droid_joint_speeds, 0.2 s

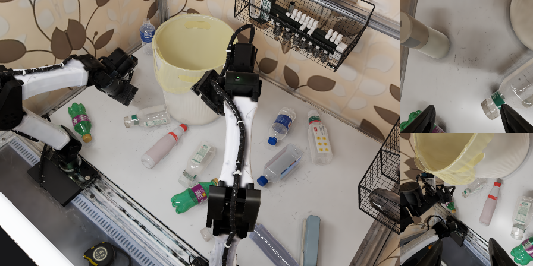R joints 33 99 114 -69 -32 33, 292 -5 336, 12 71 -69, 23 -70 -68, 50. L joints -8 68 46 -45 -19 -12, 268 321 130, 42 27 -87, 19 -96 -21, 73. Camera -203 -398 1065, 45 36 -82, 63 -77 0

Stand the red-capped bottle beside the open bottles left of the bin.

[-0.09, -0.07, -0.07, -0.28, -0.22, 0.15, 0.46, -0.30, -0.07, 0.06, -0.50, 0.28, -0.41, 0.22]
